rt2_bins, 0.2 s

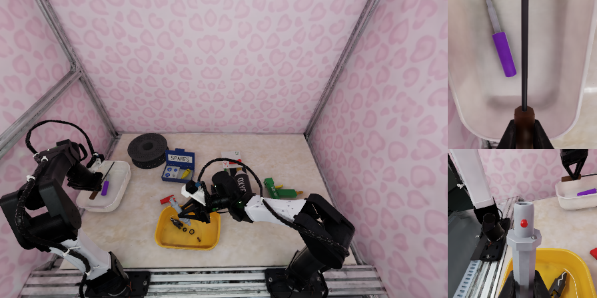R 179 89 177, -18 95 -27, 95 10 -28, 17. L 313 461 113, 12 2 -99, -10 -99 -3, 18. Camera -105 -28 828, 66 -4 -75, -2 -100 3

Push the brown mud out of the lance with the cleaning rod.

0 128 128 128 128 128 128 255 125 128 128 131 132 124 255
